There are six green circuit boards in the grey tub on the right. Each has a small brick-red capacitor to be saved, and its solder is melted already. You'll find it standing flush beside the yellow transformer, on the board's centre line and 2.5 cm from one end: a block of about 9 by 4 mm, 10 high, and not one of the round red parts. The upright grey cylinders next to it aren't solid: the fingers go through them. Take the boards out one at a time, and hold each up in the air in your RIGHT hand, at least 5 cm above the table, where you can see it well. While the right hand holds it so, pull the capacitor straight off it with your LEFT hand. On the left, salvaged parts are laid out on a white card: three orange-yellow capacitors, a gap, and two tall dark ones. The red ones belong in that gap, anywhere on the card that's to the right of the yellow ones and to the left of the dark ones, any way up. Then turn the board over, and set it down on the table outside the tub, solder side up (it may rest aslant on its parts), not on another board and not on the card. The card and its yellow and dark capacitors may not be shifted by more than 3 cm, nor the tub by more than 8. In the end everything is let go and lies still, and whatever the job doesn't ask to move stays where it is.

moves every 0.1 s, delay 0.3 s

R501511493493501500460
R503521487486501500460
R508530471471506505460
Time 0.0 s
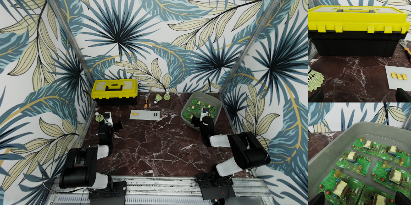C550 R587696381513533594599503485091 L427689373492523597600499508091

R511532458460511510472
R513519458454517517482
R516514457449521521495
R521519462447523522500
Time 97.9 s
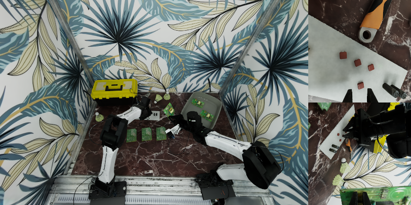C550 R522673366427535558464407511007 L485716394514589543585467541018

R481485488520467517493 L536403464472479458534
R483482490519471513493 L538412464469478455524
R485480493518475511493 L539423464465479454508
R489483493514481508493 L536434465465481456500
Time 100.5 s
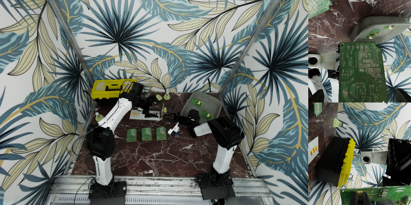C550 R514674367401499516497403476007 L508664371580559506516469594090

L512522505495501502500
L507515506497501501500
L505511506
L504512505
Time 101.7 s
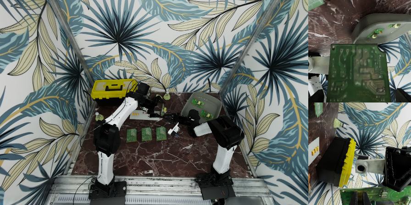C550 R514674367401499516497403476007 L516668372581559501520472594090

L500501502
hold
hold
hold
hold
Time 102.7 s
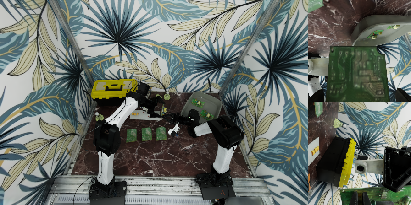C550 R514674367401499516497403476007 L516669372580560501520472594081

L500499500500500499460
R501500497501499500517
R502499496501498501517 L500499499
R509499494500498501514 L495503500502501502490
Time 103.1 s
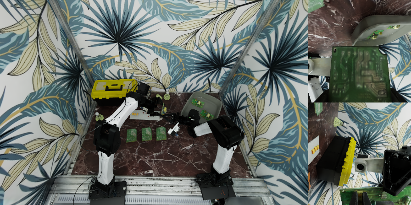C550 R514674367401499517497403476007 L516669372580560501520472594072

R516500492 L490506500504502504490
R526505493492500500500 L484515498511505512490
R531508494486502500500 L480523494518507520490
R533510499477507501500 L482531485526510531490
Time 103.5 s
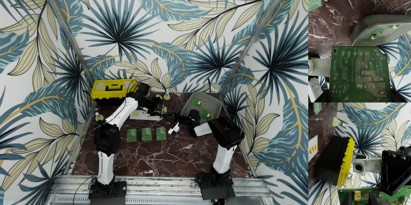C550 R515673367401498516497403474023 L516669373580560502520470593072

R533514504469510502500 L485532477533511539490
R532519507460514503500 L497523462541516544490
R531523511453517504500 L504515458547519547490
R534527513446522506500 L507515456549521548490
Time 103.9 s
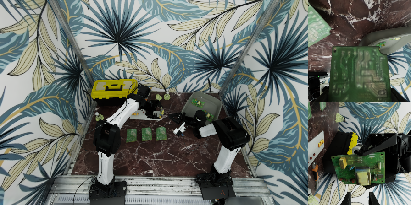C550 R525674368403500522497401484023 L512680371567574507532462587072

R538531515440526508500 L507517458550520549490
R544535515435531510500 L508522458548519546490
R547539515432535512500 L509521460546518543490
R550540514430539515500 L509523466540516535490
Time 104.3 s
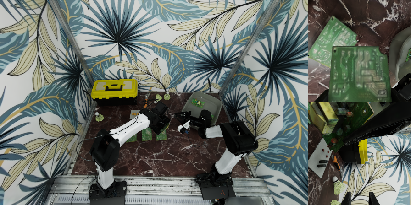C550 R536676374408506538502402521023 L517691350535590526570457557072

R552538514430542516500 L510528471535514530490
R555534515432546518500 L503536481525510524490
R556532512434549518500 L498536489518507518490
R556532509435553518500 L491524501512502512490
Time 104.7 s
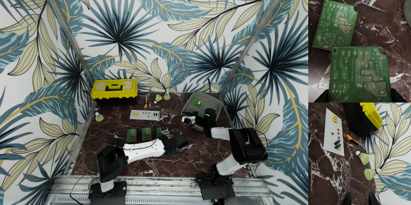C550 R551683382423525559528430566023 L526702330513584553595474519072

R556532506437555518500 L489515508510500508490
R555532504440557516500 L489507509508499507490
R555537501440558515500 L487504508507499507490
R552537497443558512500 L488501507506500507519
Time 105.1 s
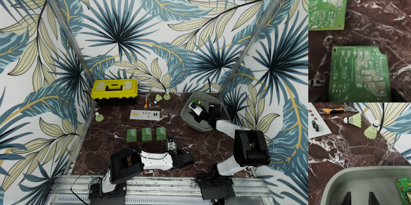C550 R569687390447550569569478569023 L527715323506578562599487508072

R551533495447558510500 L488500507506500506519
R547529493452556506500 L486500506505500507517
R545527492456554503500 L484501505504500508500
R540525493461549501500 L480495502503499510500
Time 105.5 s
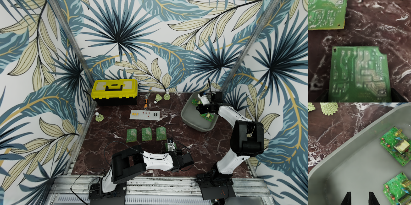C550 R587691397474576560596514524023 L527717324505577564599487508081

R536524494465545499500 L475490500503499513500
R531526496471539498500 L477476498503499512500
R527528497476534497500 L481460497504499509500
R520530498482525497500 L492449498505500503500
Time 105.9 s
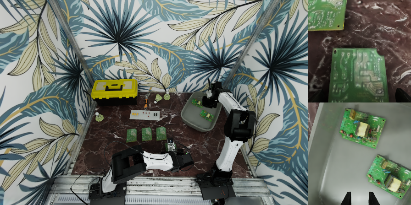C550 R599694402495592539594518470023 L527717324505577564599488508090

R516531501487519497500 L499445500506500499500
R511530496489512498500 L496459503506500500500
R507528492491508499500 L491475503505499503500
R504524487491505499500 L487486503504499505500
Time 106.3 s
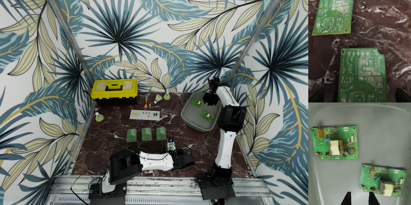C550 R606698408505597525581511442023 L526709323502577564599491507090

R503521486492503499500 L488488503504499505500
R503521486491503499500 L489487503504499504500
R502519486492502499500 L490487503504499504500
R502516489493502499500 L492487503504499503500
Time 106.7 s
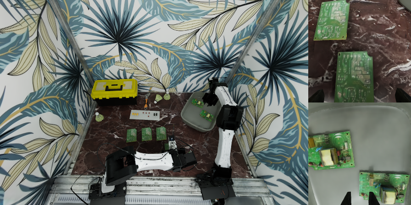C550 R607702409508597522577508437023 L527704323504577564599489507090

R502516489493502499500 L496489503503499501500
R502516489493502499500 L498493502
R502516489493502499500 L499498501
R502516490493502500500
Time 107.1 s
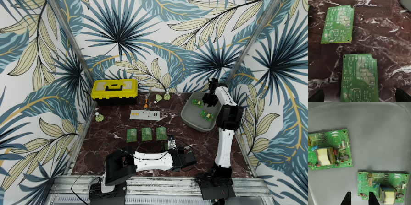C550 R607703408508598521577507436023 L525703323501575566599492507090

R501513491494501500500
R501508493496501500500
R501501497
R501498499
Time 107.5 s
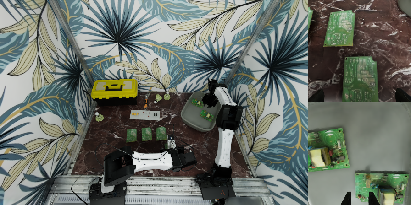C550 R608705407509598517576505435023 L524701324501574567599492508090

R500497500
R500497501
R500497501
R500497501
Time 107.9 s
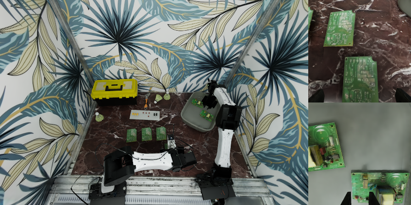C550 R608707405509599514575503434023 L524701324501574567599492508090

R500497501
R500497501
R500498501
R500498501
R501499499
R502501497499500500500
R503508495498500500500
R504513496497500501500
R502520496496500501500
R501525498495499501500
R499528498495499501500
R499527499495499501500
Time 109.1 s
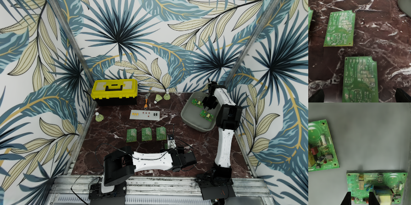C550 R609709404509599512575501433023 L524701324501574567599492508090

R499517501
R499509503
R499505504
R499504504
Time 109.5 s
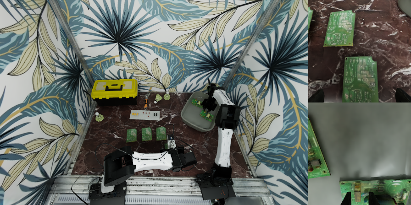C550 R609715402508599507574499433023 L524701324501574567599492508090

R499505503
R499505503
R499505502
R499504502
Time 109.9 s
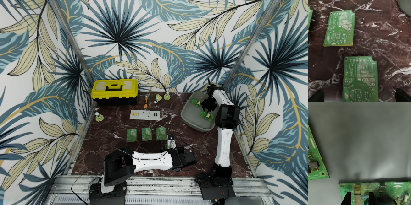C550 R609715403508599507574498433023 L524701324501574567599492508090

R499502501
hold
hold
hold
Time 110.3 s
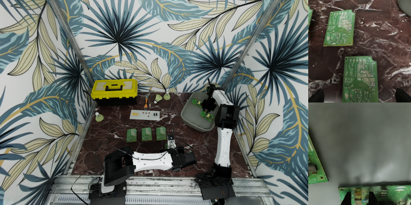C550 R609717403508600506574498433023 L524701324501574567599492508090

R499499501500499500476 L502500500500501499500
R499499501500499500476 L504500500500501498500
R500497501501500500492 L504497502499501494500
R500496500501500500493 L505495505499501490500
R498482500504499500493 L503490508498500485500
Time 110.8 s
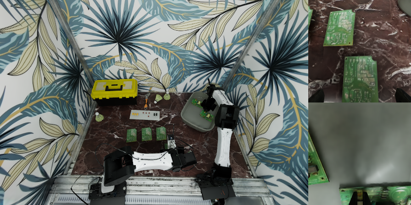C550 R609717403508599507575498434008 L524701324501574567599492508090

R495468500506499499493 L504484512499500481500
R494449500509496498493 L502479516498500477460
R495431501512494496493 L502477517498500475460
R491425501513487492493 L502476519498500472460
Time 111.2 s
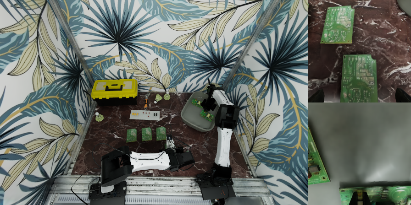C550 R609716403508599507575499434007 L524702324506576565598485508090

R488429497511481488493 L502474519498501470471
R482449490505473484493 L501472520497501468481
R480466485500468480493 L501469522498501466495
R477477479496461476493 L502466523498501465500
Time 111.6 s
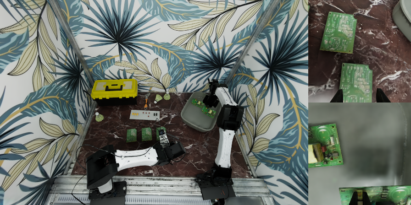C550 R609701405511598518579503439007 L520697329520575563592464514034

R475478477495456473493 L501465523498501464500
R471473476495451470493 L500464523498500463500
R469469476496447468493 L499463523499500462500
R467467474495444466493 L499462522499500463500
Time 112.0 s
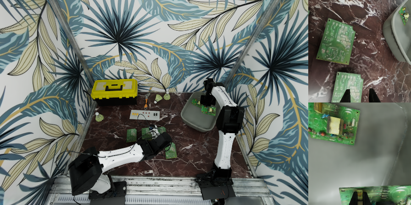C550 R601695400520596519594487469007 L515692336538570560578440521023

R466469472493442465493 L498460522500500464500
R464470472492440462493 L498460522501500465500
R463471471491440461493 L496460521502500467500
R461472469491440459493 L496463519502500469500
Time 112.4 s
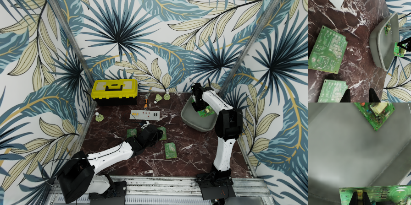C550 R587690393533591525589461525007 L510686344554559560554421529023

R461471469491440458493 L496464517503500472500
R462471469492443457493 L497467515504500475500
R463471470493445456493 L497470513504500479500
R464473472496448456493 L498477511504500484500
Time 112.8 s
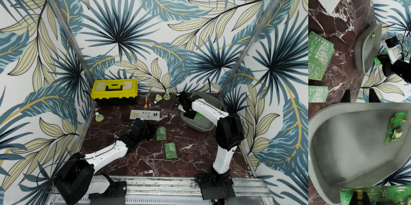C550 R569686383543582538537446576007 L505681352563547562530412536023

R465475472497451457493 L499483509504500488500
R467477474499456459493 L502487506504501491500
R468478476501460461493 L503490504504502494500
R473482478503466464493 L509492504503503495500
